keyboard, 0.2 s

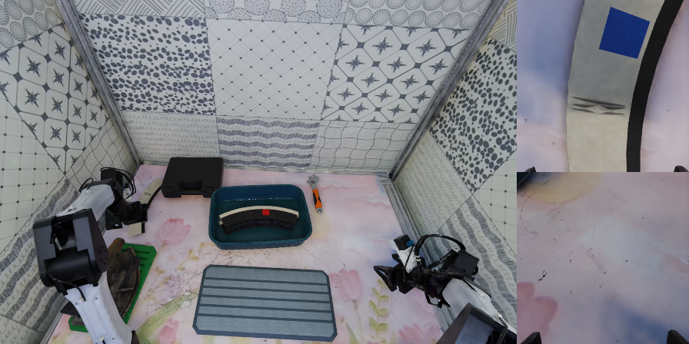R 410 738 328, -36 65 67, 88 1 47, 79. L -428 776 487, -6 98 20, 96 0 29, 78. Camera 820, 2 72 69, 100 -2 0

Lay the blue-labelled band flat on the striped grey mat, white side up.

L> f7
